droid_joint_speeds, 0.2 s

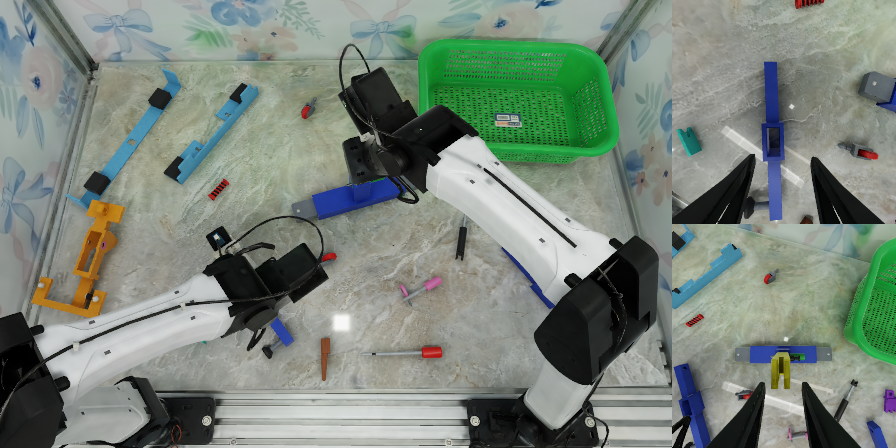R joints 37 108 99 -51 10 17, 394 -45 192, 48 16 -86, 30 -95 -1, 39. L joints -54 85 50 -49 -25 -87, 209 143 77, 39 18 -90, 56 -83 8, 59. Camera -2 0 844, 39 1 -92, 0 -100 -1

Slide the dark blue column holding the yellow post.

[0.00, 0.00, 0.01, 0.00, 0.00, 0.00, 0.59, -0.15, 0.17, 0.07, -0.11, -0.07, -0.25, 0.38]
